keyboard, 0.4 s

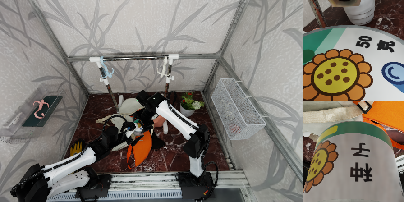R -83 654 360, -47 87 -12, 57 20 -80, 80. L -94 696 357, 74 32 59, 55 22 -81, 92. Camera 897, -1 76 65, 100 1 0

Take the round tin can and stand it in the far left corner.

R> x41
